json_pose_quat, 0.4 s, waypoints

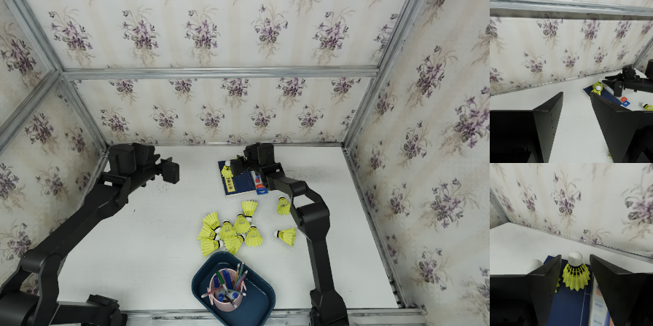R 596 -77 93, 79 51 -35, 51 -85 -9, 42. L 429 181 267, 86 -32 -40, -33 -94 4, 41. Camera -113 -68 889, 64 -2 -77, -1 -100 1
{"right": {"position": [0.596, -0.077, 0.093], "rotation": [0.188, -0.799, -0.193, -0.537], "gripper": 0.042}, "left": {"position": [0.429, 0.181, 0.267], "rotation": [0.106, 0.826, -0.130, 0.537], "gripper": 0.041}}

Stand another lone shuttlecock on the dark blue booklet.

{"right": {"position": [0.579, -0.093, 0.118], "rotation": [0.139, -0.911, -0.168, -0.350]}, "left": {"rotation": [0.106, 0.826, -0.131, 0.538], "gripper": 0.042}}
